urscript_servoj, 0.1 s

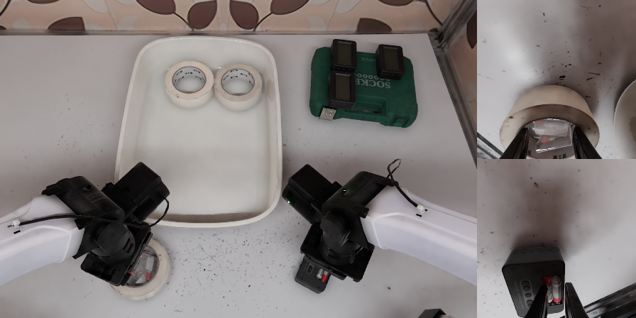R joints 39 84 44 -57 2 71, 151 -191 39, -7 -10 -99, -52 -84 12, 15. L joints -41 83 46 -53 -2 -106, 169 165 48, 2 3 -100, 91 -42 0, 46. Camera 0 2 729, 47 -5 -88, -4 -100 4
servoj([0.6876, 1.4652, 0.7682, -0.9995, 0.0407, 1.2441]) # right
rq_move(212) # right
servoj([-0.7221, 1.4551, 0.7965, -0.9178, -0.0386, -1.8544]) # left
rq_move(127) # left

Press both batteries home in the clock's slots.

servoj([0.6859, 1.4574, 0.7817, -1.0276, 0.0431, 1.2428]) # right
rq_move(190) # right
servoj([-0.7200, 1.4482, 0.7984, -0.9280, -0.0374, -1.8527]) # left
rq_move(100) # left
